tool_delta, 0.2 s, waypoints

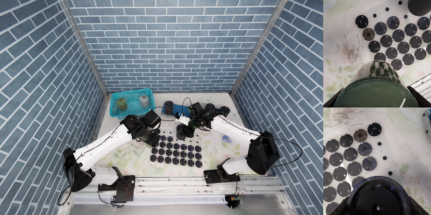R 128 743 422, -49 85 19, 43 5 90, 69. L -69 682 331, 16 95 26, 85 0 -52, 78. Camera 883, -1 78 63, 100 1 0

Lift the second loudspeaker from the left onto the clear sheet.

R510480484491510506488 L500500500500500500489
